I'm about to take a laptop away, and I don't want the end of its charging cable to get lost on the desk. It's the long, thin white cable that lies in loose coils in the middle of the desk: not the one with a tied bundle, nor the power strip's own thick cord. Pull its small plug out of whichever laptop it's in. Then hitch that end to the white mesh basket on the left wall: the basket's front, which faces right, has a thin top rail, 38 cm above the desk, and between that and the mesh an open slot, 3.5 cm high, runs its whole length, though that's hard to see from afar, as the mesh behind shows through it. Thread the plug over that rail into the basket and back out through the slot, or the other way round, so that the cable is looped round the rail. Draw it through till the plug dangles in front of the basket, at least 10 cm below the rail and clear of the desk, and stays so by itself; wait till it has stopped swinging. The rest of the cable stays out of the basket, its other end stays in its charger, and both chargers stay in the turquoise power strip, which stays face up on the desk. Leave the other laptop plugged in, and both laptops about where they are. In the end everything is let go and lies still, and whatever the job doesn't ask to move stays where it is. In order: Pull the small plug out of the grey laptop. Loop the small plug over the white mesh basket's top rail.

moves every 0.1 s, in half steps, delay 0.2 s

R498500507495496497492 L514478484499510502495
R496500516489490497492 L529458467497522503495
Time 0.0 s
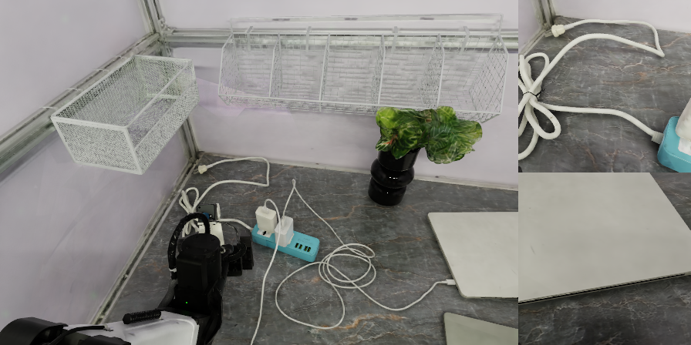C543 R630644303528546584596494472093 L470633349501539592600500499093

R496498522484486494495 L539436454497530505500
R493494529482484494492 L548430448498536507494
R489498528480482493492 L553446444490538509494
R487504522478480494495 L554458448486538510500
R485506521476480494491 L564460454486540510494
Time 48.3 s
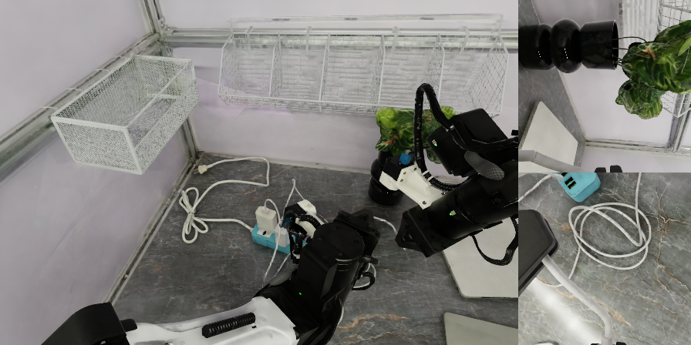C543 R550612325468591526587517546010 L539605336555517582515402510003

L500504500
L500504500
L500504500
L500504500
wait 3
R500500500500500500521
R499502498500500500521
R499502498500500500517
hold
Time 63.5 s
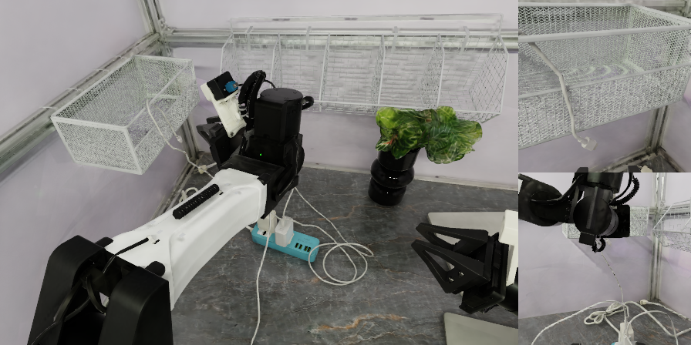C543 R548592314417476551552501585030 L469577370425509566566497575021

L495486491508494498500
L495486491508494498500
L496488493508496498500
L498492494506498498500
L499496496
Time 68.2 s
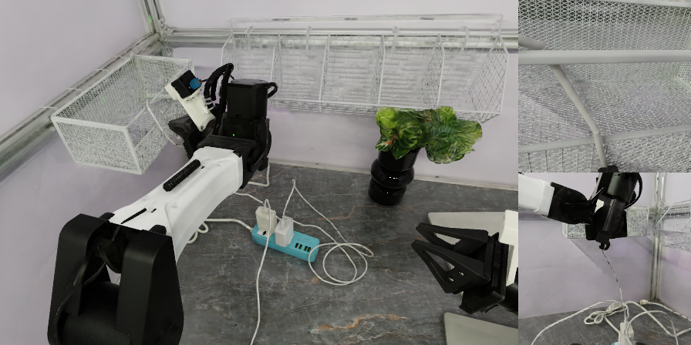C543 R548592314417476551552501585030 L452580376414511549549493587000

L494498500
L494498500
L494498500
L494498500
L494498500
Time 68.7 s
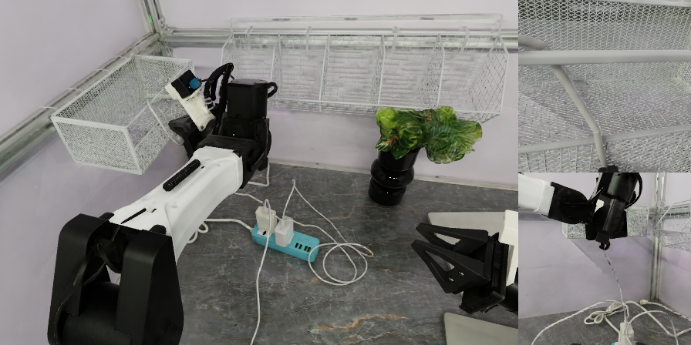C543 R548592314417476551552501585030 L452580376414511549549493587000

L494498500
L494498500
L494498500
L494498500
L493498498
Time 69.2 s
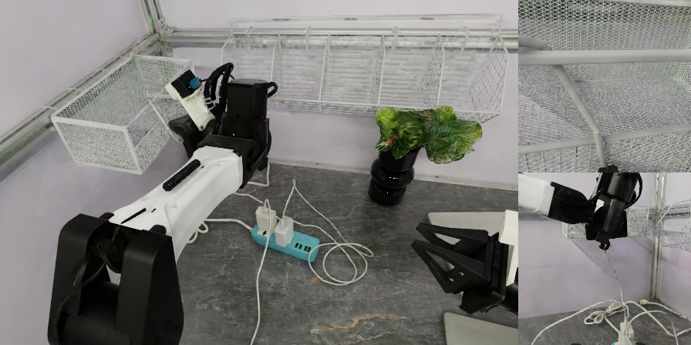C543 R548592314417476551552501585030 L452580376414511550549493587000

L493498498
L493498498
L493498498
L493498498
L493498498
L493498498
L493498498
L493498498
L493498498
L493498498
L493498498
L493498498
L493498496
L493498496
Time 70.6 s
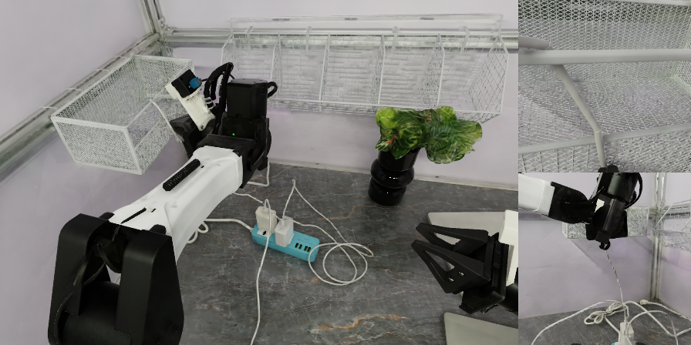C543 R548592314417476551552501585030 L452580376414511550550493586000

L493498496
L493498496
L493498496
L493498496
L493498496
L493498496
L493498496
L493498496
L493498496
L493498496
L493498496
L492498494
L492498494
L492498494
L492498494
L492498494
L492498494
L492498494
L492498494
L492498494
L492498494
L492498494
L492498494
L492498494
L492498494
L492498494
L492496494
L492496494
L492498494
L508496483
L526496474
L531516477499498504516
L535532482496500509516
L537540484495502512513
L541532491496504509519
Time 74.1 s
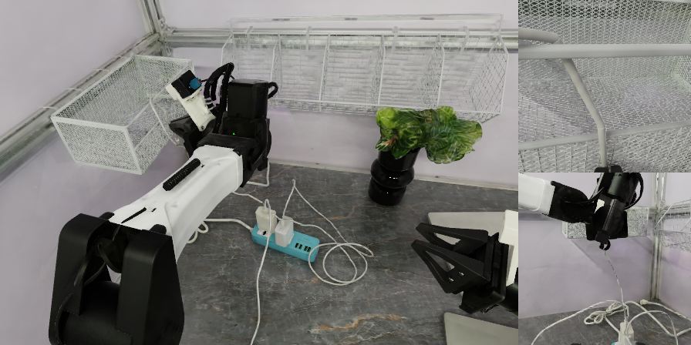C543 R548592314417476551552501585030 L452582376414511550550494587010

L542518493500506506518
L542512493503506505509
L541514491502506506500
L542514493501506504500
L542512493501506504500
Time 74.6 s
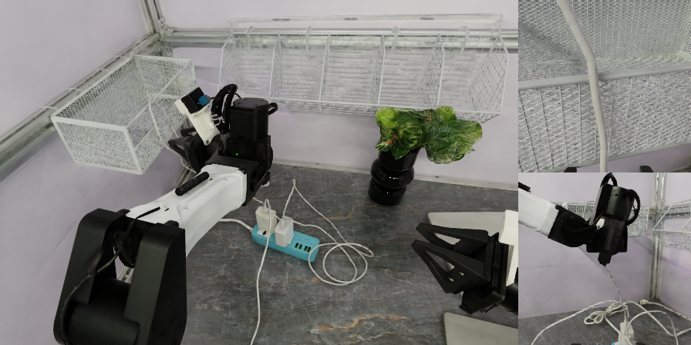C543 R548592314417476551552501585030 L452589376414509550550501586034

L541512491501506504500
L543514491499506504500
L541512489501506502500
L541506489501506502500
L540502487502506501500
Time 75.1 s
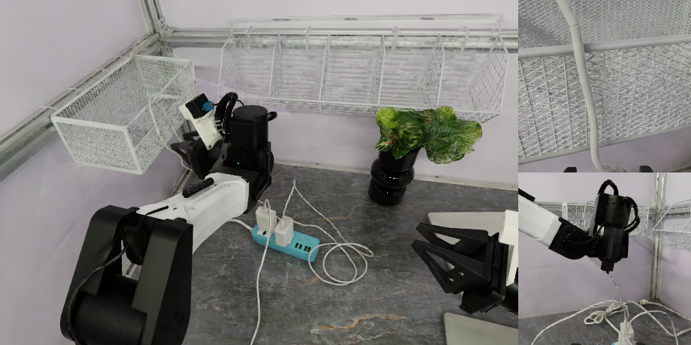C543 R548592314417476551552501585030 L452592377414508550551503586034

L540500487502506499500
L540502487
L540502487
L534500489
L520498490
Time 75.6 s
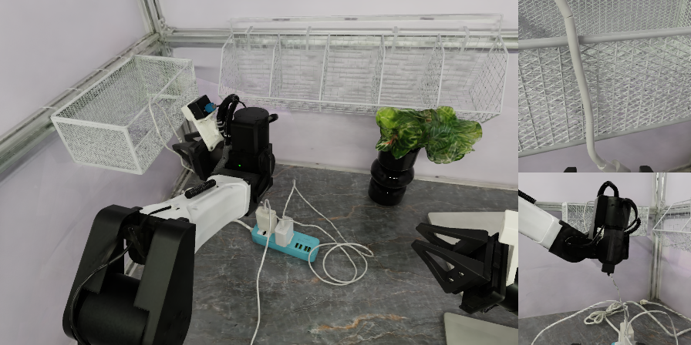C543 R548592314417476551552501585030 L454592377414507551552503586034

L504494493
L497492495
L497492495
L497490497
L497490497
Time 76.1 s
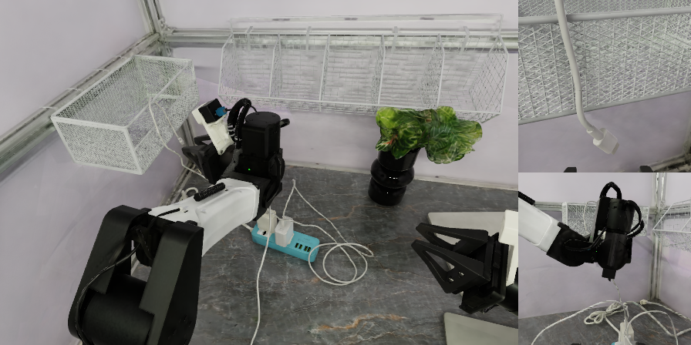C543 R548592314417476551552501585030 L458593376415507553553504585034

L499490498
L499490498
L499490498
L499492498
L499494498
hold
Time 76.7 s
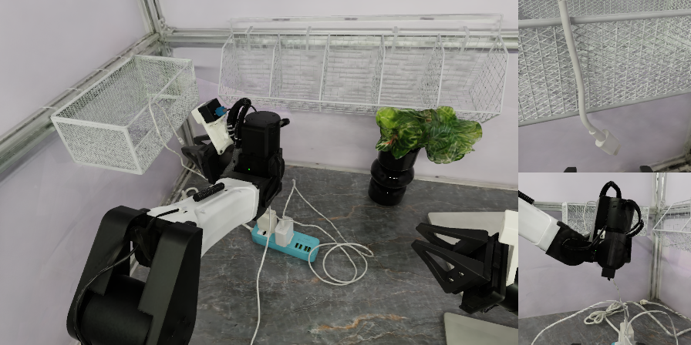C543 R548592314417476551552501585030 L458593376415507553553504585034

hold
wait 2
L491506506511500493500
L483510513523498486500
L476514519534498480500
L469518525539498477500
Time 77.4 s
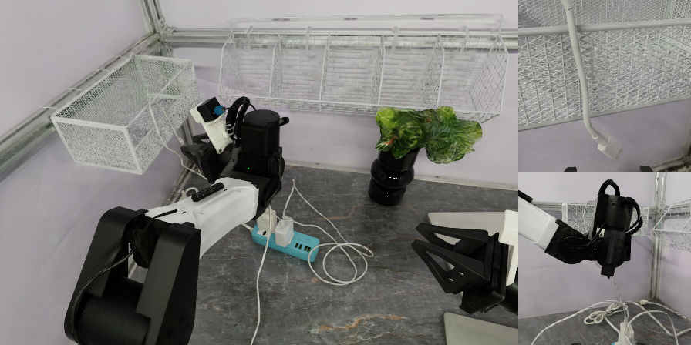C543 R548592314417476551552501585030 L458592376415507553553500585034

L468520527530500482500
L474524528519502487500
L483528527511504493500
L490528525505504497500
L490530525
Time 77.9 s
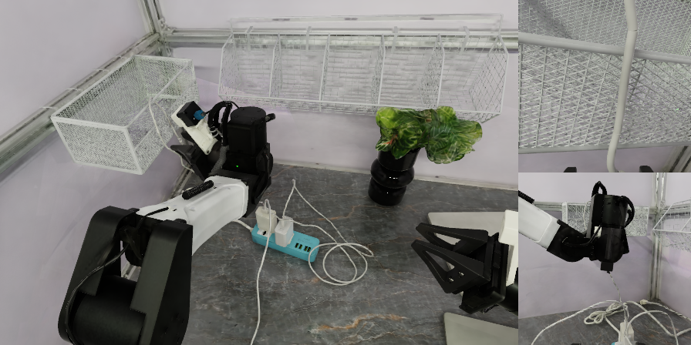C543 R548592314417476551552501585030 L452591377414506551549479584034

L489532528
L487534528
L485534529494504502500
L491530527496504501500
L494528524
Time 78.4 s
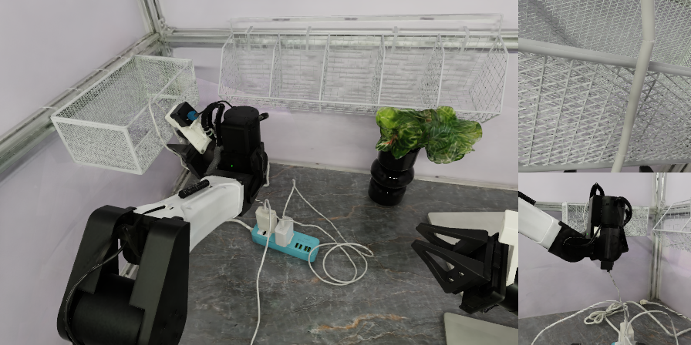C543 R548592314417476551552501585030 L450591378415506552549475584034

L498528523496504501466
L499528521496502501466
L499528521494502502487
L499528521494502502491
L499524519496502501492
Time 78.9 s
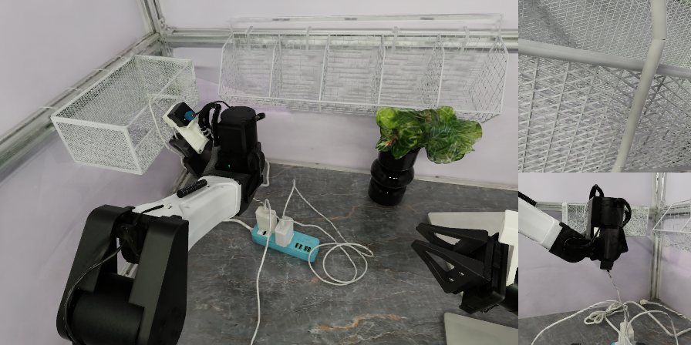C543 R548592314417476551552501585030 L449591379415506552549475583010

L501512512498502501492
L500496506
L501490502
L500492500
L499496498
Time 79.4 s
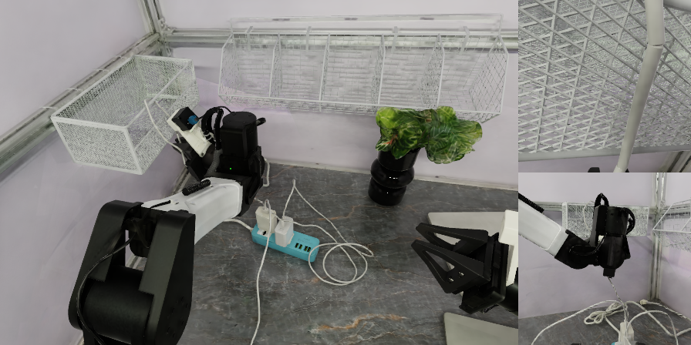C543 R548592314417476551552501585030 L449595382416507553550477583010

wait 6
L507508496
L515520494
L516534491495500503492
L516548490486500508492
L514564490478500512492
L516572490473502514492
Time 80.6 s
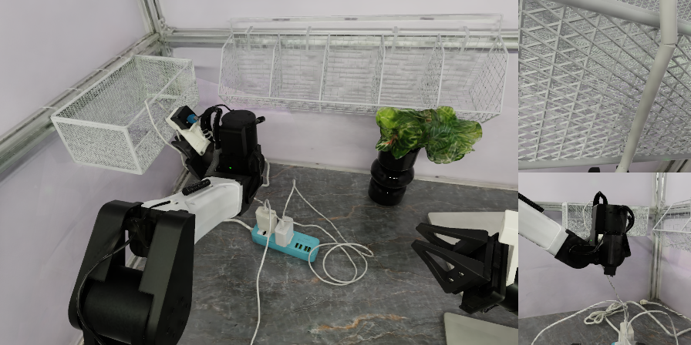C543 R548592314417476551552501585030 L449595382415506553550475583010

L514562492476502511492
L512546493484502509492
L513534494489500505492
L513532494489500505492
L513532494488500503522
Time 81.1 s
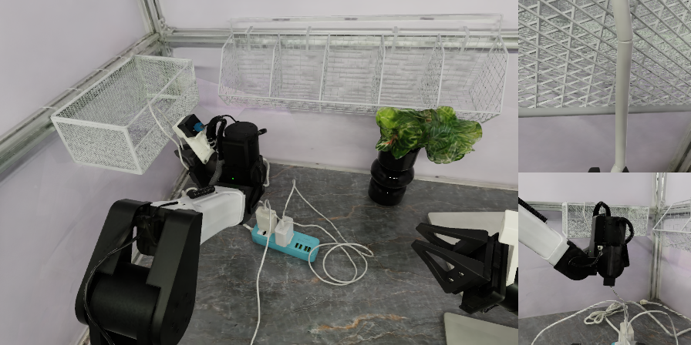C543 R548592314417476551552501585030 L449600381415506553551484584009

L513532494488502503522
L511530495490502503517
L505522497492500502500
L499510498
hold
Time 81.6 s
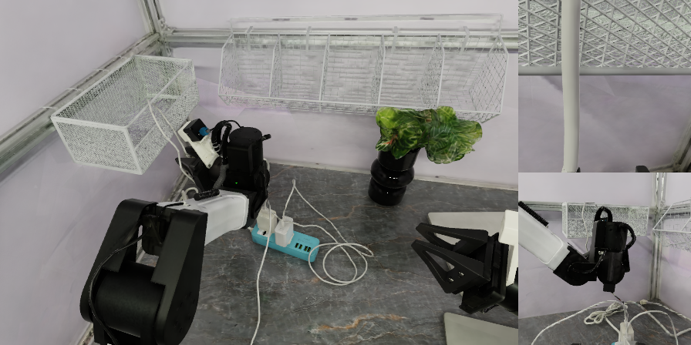C543 R548592314417476551552501585030 L451603380416507553552488584030

L516488490498502501500
L536482480497504503500
L552472469493506506500
L558458462493506506500
L556426448498510507500
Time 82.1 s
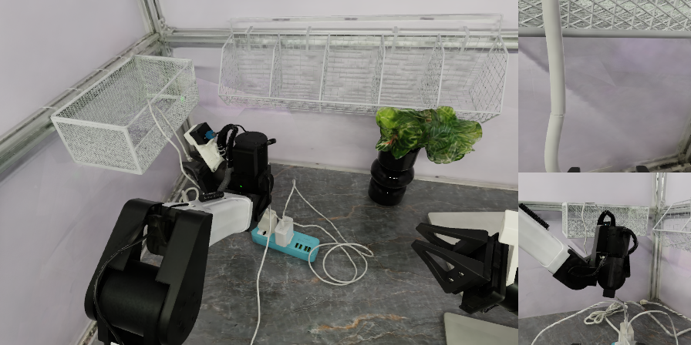C543 R548592314417476551552501585030 L454606379416508554553493584030

L553400436502512508500
L554384425506516507500
L558378424508518506500
L558380424508518506500
L556384425506518507500
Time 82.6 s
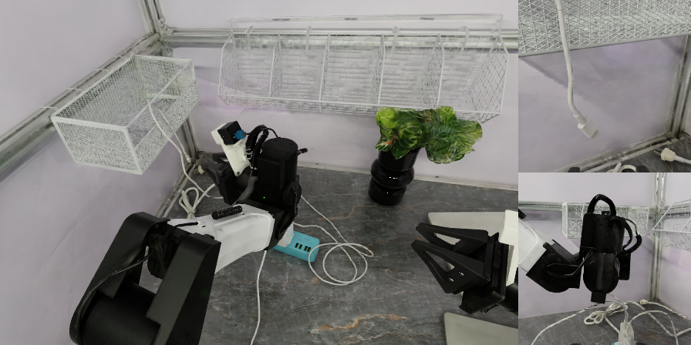C543 R548592314417476551552501585030 L468598369422506562562503578030

L534414447505512505500
L510440468506504500500
L492464486
L487474491
L488476493505500497500
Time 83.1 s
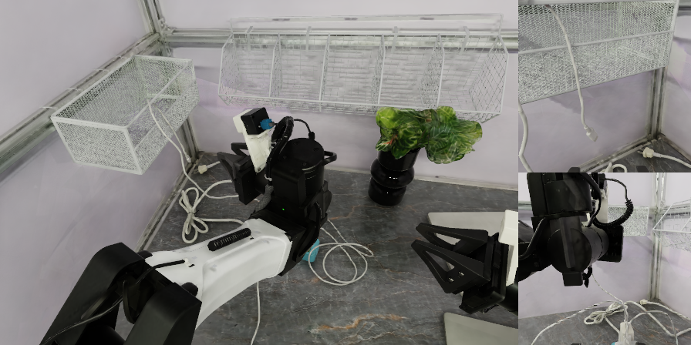C543 R548592314417476551552501585030 L479585359428502569569505572030

L490476494505500497500
L490476494505500497500
L491480496505500497500
L494488500
L497496503
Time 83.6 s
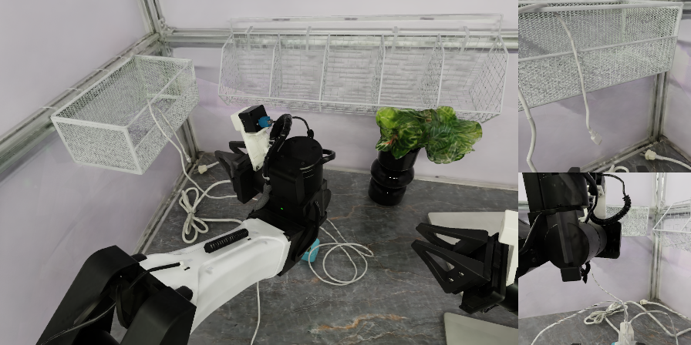C543 R548592314417476551552501585030 L478582358428502569569503572030

hold
hold
hold
hold
hold
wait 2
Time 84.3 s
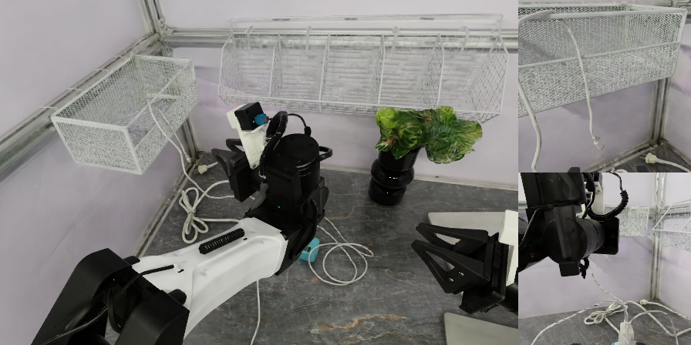C543 R548592314417476551552501585030 L477582358428502569569503572030

hold
hold
hold
hold
hold
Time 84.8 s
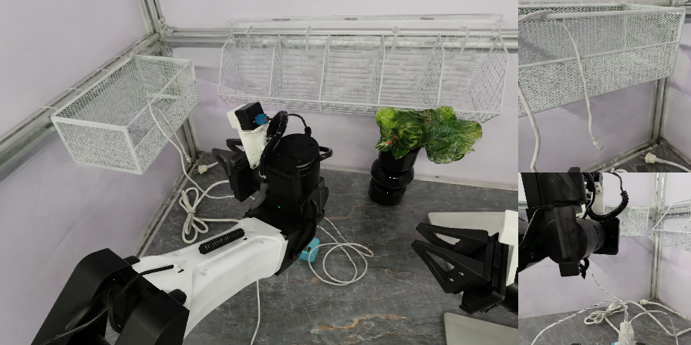C543 R548592314417476551552501585030 L478582358428502569569503572030

hold
hold
hold
hold
hold
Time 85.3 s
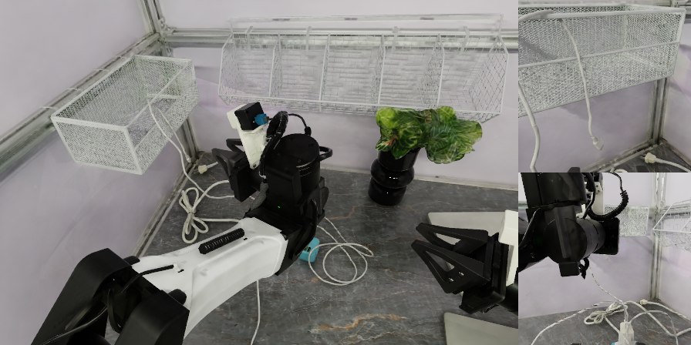C543 R548592314417476551552501585030 L478582358428502569569503572030

hold
hold
hold
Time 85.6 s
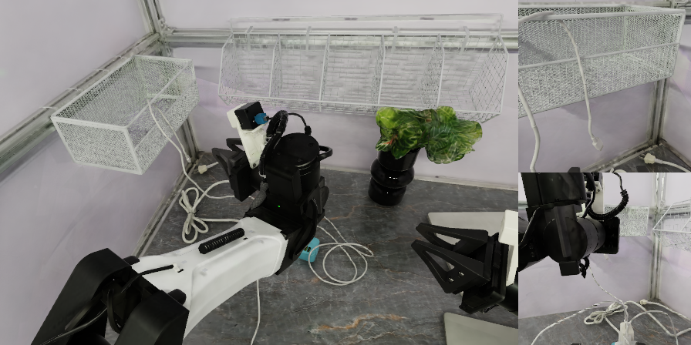C543 R548592314417476551552501585030 L478581358428502569569503572030

hold
hold
hold
hold
hold
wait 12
done
